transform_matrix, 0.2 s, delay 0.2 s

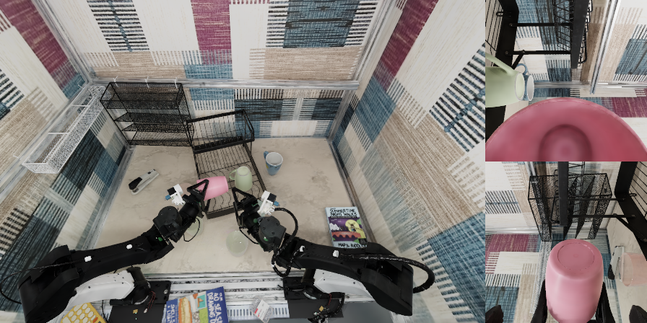R 241 -43 234, 84 55 1, 0 1 -100, 91. L 288 62 225, 86 -50 -2, 2 -1 100, 77. Camera -116 -62 882, 63 -1 -78, -3 -100 -1
right matrix: 0.548 0.003 0.836 0.241 -0.836 0.007 0.548 -0.043 -0.004 -1.000 0.007 0.234; gripper: 0.091
left matrix: 0.503 0.016 0.864 0.288 0.864 -0.008 -0.503 0.062 -0.001 1.000 -0.017 0.225; gripper: 0.077

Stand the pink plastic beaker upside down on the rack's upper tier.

left matrix: 0.507 0.006 0.862 0.288 0.862 0.004 -0.507 0.061 -0.006 1.000 -0.003 0.231; gripper: 0.035
